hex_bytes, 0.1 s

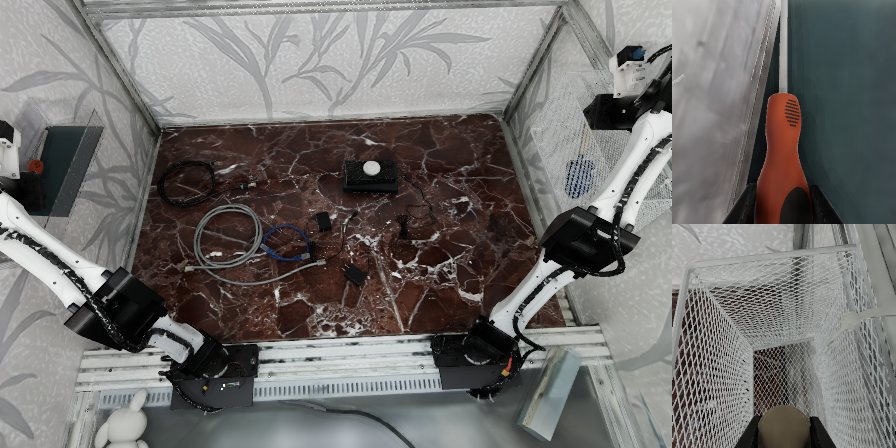R 538 596 581, 2 72 69, 100 -1 -2, 26. L -575 580 391, -30 72 63, 95 25 18, 29. Camera 939, -1 88 47, 100 1 0

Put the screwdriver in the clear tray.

800805800800800800FFF800800800800800800FFF
